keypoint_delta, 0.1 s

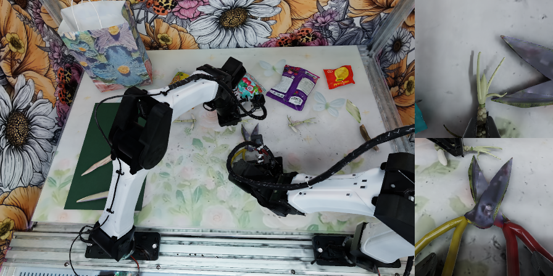R 101 686 262, -4 68 73, 99 -5 10, 92. L 46 686 407, 29 96 3, 13 0 -99, 10. Camera 702, -6 89 45, 100 6 0

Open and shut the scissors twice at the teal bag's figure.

R500500499540498504461502497 L500500500500500505501500496
